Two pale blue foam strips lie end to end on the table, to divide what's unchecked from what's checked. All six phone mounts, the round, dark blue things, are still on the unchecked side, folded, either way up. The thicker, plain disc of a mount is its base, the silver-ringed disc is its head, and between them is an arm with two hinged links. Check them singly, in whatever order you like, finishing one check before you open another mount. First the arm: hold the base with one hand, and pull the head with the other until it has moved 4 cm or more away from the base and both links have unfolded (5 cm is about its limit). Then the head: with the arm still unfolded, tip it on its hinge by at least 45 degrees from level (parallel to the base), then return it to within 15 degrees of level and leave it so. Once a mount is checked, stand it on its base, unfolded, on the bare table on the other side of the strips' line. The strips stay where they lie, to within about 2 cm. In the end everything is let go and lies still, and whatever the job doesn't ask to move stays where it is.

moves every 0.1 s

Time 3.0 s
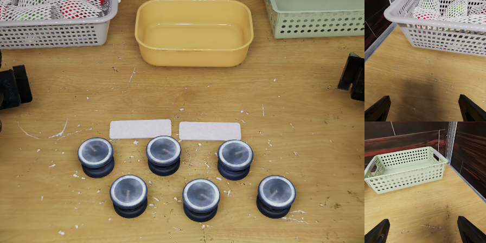C551 R589652411517526595598506481089 L414666408475550583596502528089

L505495496496497498500
L510489492492493495500
L520483485490490494500
L525479480490487493500
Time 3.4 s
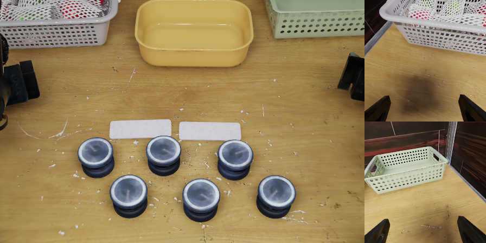C551 R589652411517526595598506481089 L420662406475555580596500529089

L518490477490488494500
L515501471487486495500
L516503468486485495500
L518498471488486496500
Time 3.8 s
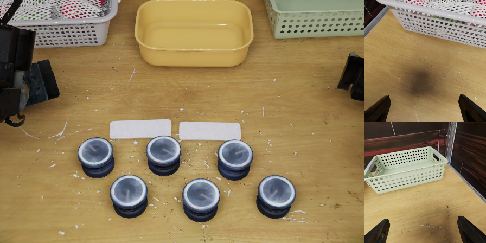C551 R589652411517526595598506481089 L429661399474565571593499536089

L521492471490486495500
L519493468490484496500
L517494469491485496500
L518495468491484497500
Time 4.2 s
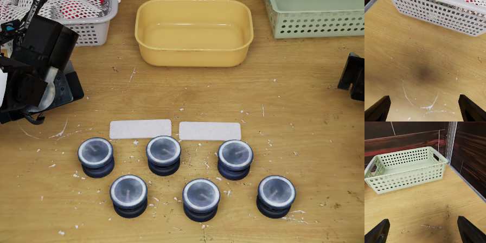C551 R589652411517526595598506481089 L440658392473573563590496543089

L518497467490483497500
L516498470490484498500
L517500468489485498500
L516500466489484498500
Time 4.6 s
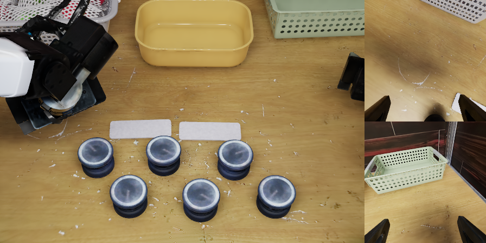C551 R589652411517526595598506481089 L450657384471580553585496552089

L516500468490486499500
L515501471490486498500
L511502474490487498500
L509502476491488499500
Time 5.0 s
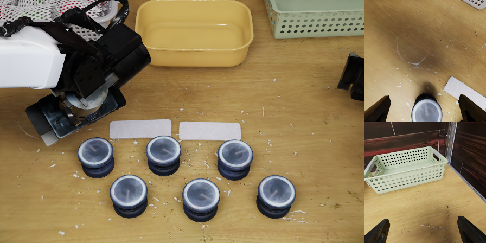C551 R589652411517526595598506481089 L458658378470584545580497560089

L507502479492490499500
L503501483493492500500
L501502486493492500500
L501502488494493500500
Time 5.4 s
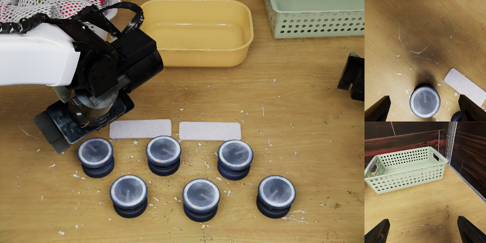C551 R589652411517526595598506481089 L461658375470588538576497565089

L502503488494494500500
L502503488493495500500
L502503489493495501500
L502503490493495501500
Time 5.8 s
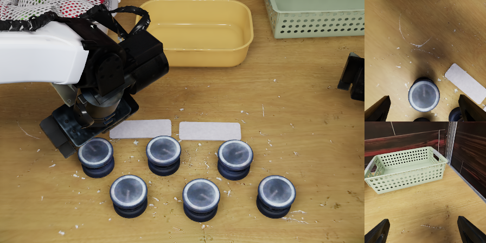C551 R589652411517526595598506481089 L463660373471590533573498568089

L500502491495496501500
L497500492496497502500
L495498493497498503500
L495498494497498503500
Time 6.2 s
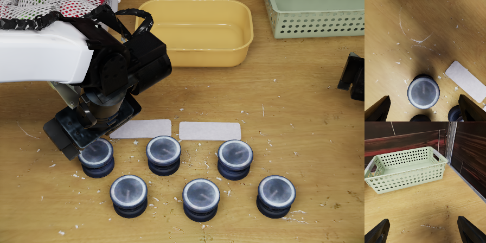C551 R589652411517526595598506481089 L464661372472591531572499570089

L495498495498498503500
L495498495498499503500
L496498496498499503500
L497499497
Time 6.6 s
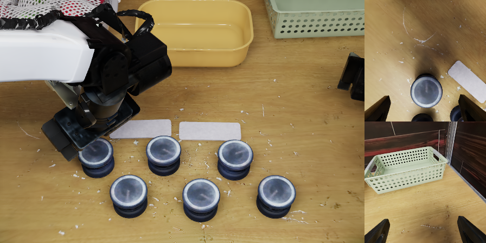C551 R589652411517526595598506481089 L463660371470591529571501571089

L498499499
hold
hold
hold
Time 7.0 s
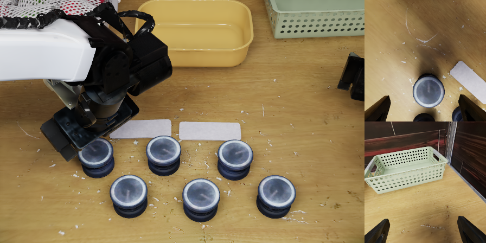C551 R589652411517526595598506481089 L463660370469591528571503571089

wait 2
L503509501
L505518501
L506526501
L504531501
